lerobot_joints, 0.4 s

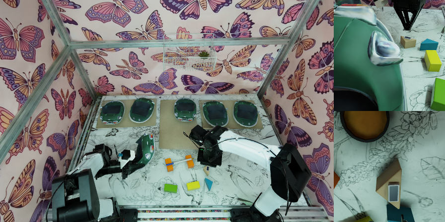R joints 43 95 68 -65 2 57, 209 -119 84, -2 -5 -100, -25 -97 5, 24. L joints 14 79 32 -53 76 99, 197 185 135, 21 -95 -23, -98 -21 0, 21. Camera -116 61 883, 63 1 -77, -1 -100 -2
{"right_j1.pos": 42.8, "right_j2.pos": 95.5, "right_j3.pos": 68.0, "right_j4.pos": -65.0, "right_j5.pos": 2.0, "right_j6.pos": 57.0, "right_grip.pos": 25, "left_j1.pos": 14.4, "left_j2.pos": 78.8, "left_j3.pos": 32.1, "left_j4.pos": -52.7, "left_j5.pos": 76.0, "left_j6.pos": 99.4, "left_grip.pos": 22}

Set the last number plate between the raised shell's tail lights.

{"right_j1.pos": 40.8, "right_j2.pos": 96.3, "right_j3.pos": 63.6, "right_j4.pos": -60.2, "right_j5.pos": 2.0, "right_j6.pos": 54.9, "right_grip.pos": 25, "left_j1.pos": 14.4, "left_j2.pos": 78.8, "left_j3.pos": 32.1, "left_j4.pos": -52.7, "left_j5.pos": 76.0, "left_j6.pos": 99.4, "left_grip.pos": 0}
